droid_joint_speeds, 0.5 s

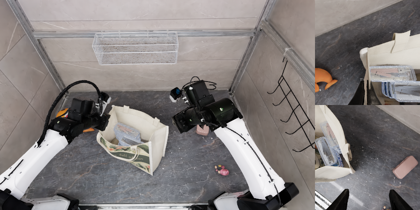R joints 28 78 96 -73 -1 -8, 278 -153 320, 50 29 -82, 57 -82 6, 63. L joints -19 73 66 -36 3 8, 350 170 241, 67 -29 -69, -45 -89 -6, 3. Camera -130 -61 886, 65 0 -76, 0 -100 -1

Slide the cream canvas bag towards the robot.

[0.41, 0.26, 0.34, -0.21, -0.01, 0.00, 0.33, -0.23, -0.28, -0.18, -0.09, -0.23, -0.13, 1.00]
